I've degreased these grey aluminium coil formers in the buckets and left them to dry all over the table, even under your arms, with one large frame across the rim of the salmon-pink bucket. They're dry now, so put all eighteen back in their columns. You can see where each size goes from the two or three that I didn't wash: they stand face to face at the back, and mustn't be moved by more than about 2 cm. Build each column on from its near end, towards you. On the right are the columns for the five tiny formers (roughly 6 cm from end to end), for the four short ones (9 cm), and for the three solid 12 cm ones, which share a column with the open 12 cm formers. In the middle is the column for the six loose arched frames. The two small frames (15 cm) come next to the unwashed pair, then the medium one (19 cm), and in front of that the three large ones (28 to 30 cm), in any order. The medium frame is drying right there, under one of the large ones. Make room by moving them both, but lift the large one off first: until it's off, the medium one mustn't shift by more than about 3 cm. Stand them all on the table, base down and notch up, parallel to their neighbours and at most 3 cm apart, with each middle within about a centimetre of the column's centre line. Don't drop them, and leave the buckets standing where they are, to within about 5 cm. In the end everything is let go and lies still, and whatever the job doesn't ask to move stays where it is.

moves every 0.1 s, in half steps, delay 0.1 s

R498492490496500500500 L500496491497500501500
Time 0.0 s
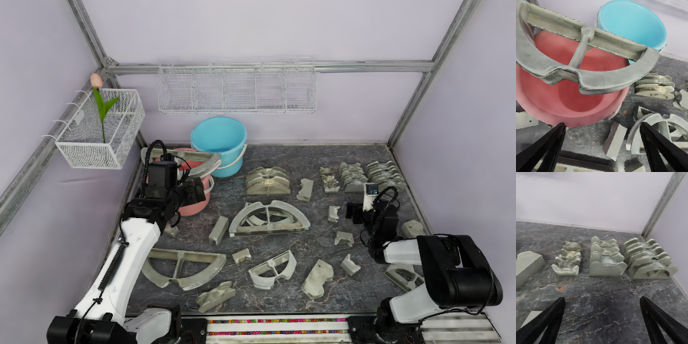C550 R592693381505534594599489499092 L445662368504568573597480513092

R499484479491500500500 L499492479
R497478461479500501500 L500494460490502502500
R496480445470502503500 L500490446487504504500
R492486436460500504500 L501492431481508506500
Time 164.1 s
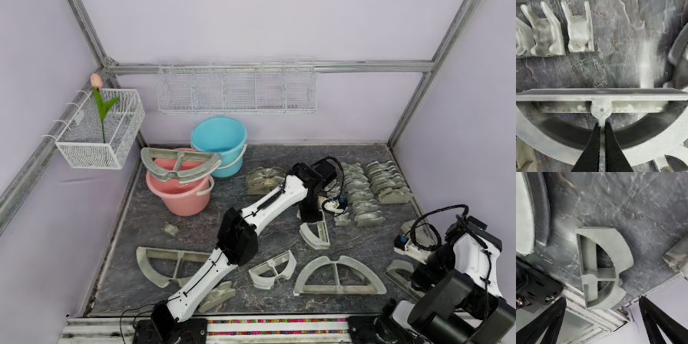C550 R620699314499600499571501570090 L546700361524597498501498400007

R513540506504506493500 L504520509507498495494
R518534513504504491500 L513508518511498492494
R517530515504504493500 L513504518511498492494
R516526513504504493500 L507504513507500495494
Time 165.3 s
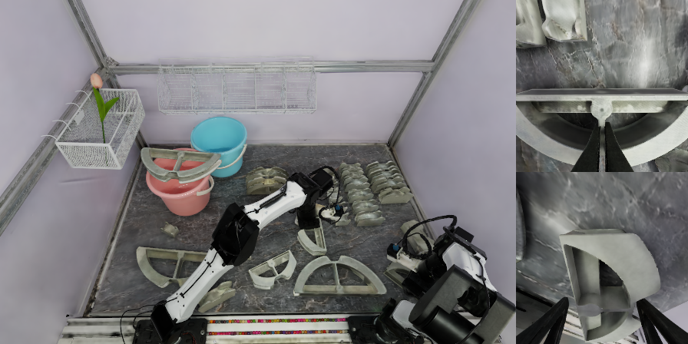C550 R619710313501600500572500569080 L545709360524597498501498400007

R505504503 L498500504
R505504503 L498500504
R505502503 L498500504
R505500503
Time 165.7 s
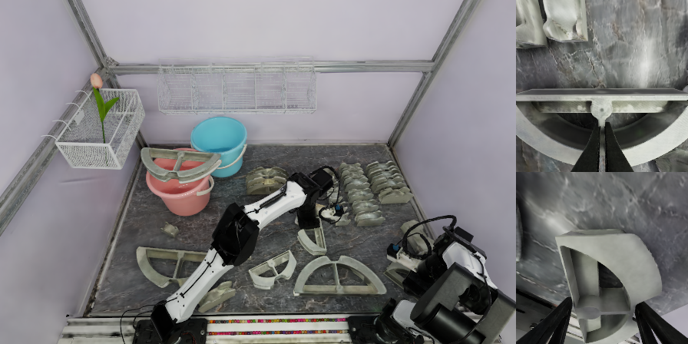C550 R620711313500600499572501569075 L545709360524597498501498400007

R504498502
hold
hold
hold
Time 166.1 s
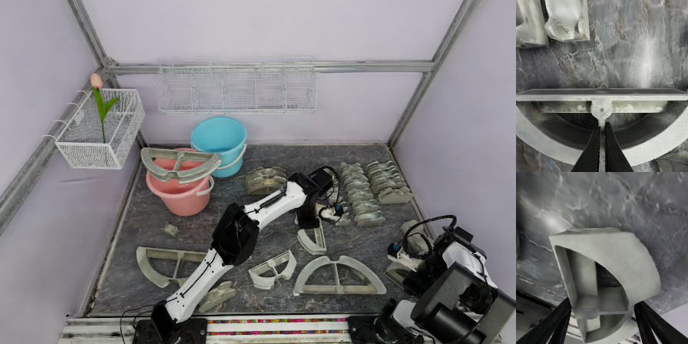C550 R620711313501600499573500568075 L545709361524597499501499400007

hold
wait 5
R501498503501500498460 L500502500500500500528
R502498501501500498460 L500504500500500500528
R504498502501500498460 L498506499500500500521
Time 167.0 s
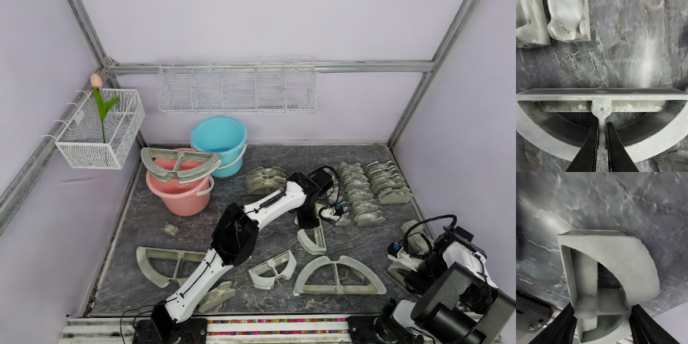C550 R620711314501600499574500568059 L545708361525597500501500400023

R503496504503500499460 L495524497
R504482504504498497460 L489532495494500508500
R505466507 L486532493492502512500
R499438511504492497490 L477508488490502511500
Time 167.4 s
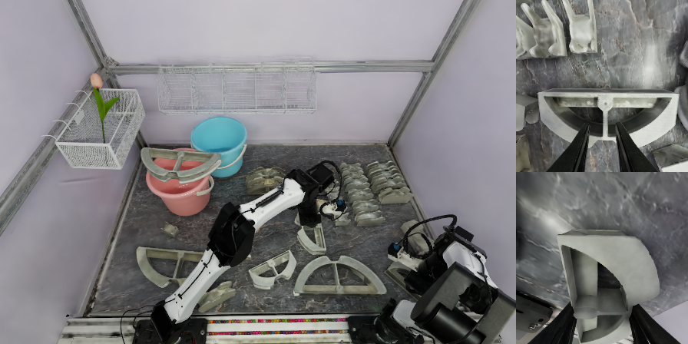C550 R620710314501600499574500568060 L546703362529596503501503400034

R492416512504488497490 L471486486487502512500
R480410526505474494490 L466474483483498507500
R469416536507464495490 L462466481478494504500
R466436550512456490490 L460480482470488498500
